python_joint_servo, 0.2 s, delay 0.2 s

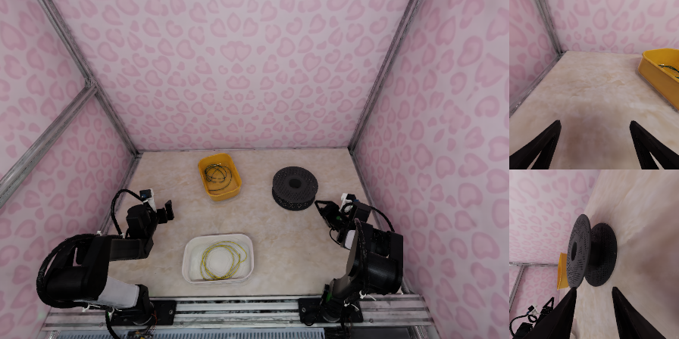R joints -24 89 24 32 -46 43, 351 -328 70, 81 43 -39, -16 -49 -86, 49. L joints 3 85 18 45 -3 -1, 371 332 78, 91 10 -39, 11 -99 0, 93. Camera -134 -72 883, 65 1 -76, -1 -100 -2
right.servo_j([-0.422, 1.549, 0.411, 0.557, -0.811, 0.757])
right.gripper.move(0.049)
left.servo_j([0.045, 1.482, 0.309, 0.780, -0.057, -0.026])
left.gripper.move(0.093)

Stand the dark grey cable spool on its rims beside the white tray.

right.servo_j([-0.479, 1.761, 0.450, 0.919, -1.059, 1.118])
right.gripper.move(0.048)
